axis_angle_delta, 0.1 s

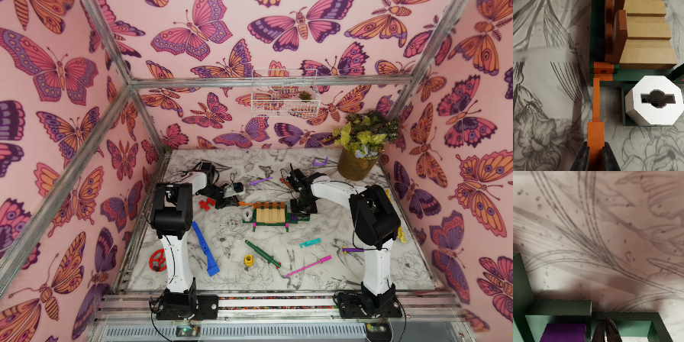R 328 -115 21, 0 3 -100, 1 -100 -3, 0. L 385 156 42, -1 -70 -71, -100 2 -1, 13. Camera -120 61 885, 63 1 -78, -1 -100 -2

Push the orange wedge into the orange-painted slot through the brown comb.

right position: -1.2 -1.2 -1.7; rotation: -0.76 0.64 -0.11 4.3
left position: -0.5 -0.5 -0.5; rotation: 0.36 0.79 -0.49 0.8; gripper: 0.0
